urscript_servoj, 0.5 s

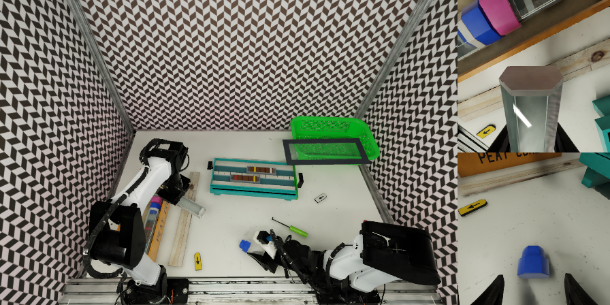R joints 70 87 6 53 10 4, 130 -18 48, 44 77 -47, 87 -50 0, 55. L joints -11 90 71 -69 -1 -71, 276 258 127, 3 2 -100, 86 -50 1, 37. Camera -129 80 883, 63 -1 -77, -1 -100 1
servoj([1.2253, 1.5112, 0.0993, 0.9315, 0.1712, 0.0738]) # right
rq_move(103) # right
servoj([-0.1845, 1.5716, 1.2405, -1.2056, -0.0198, -1.2422]) # left
rq_move(154) # left

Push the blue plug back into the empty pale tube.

servoj([1.2199, 1.7355, 0.1366, 1.1098, 0.1654, 0.0710]) # right
rq_move(102) # right
rq_move(187) # left
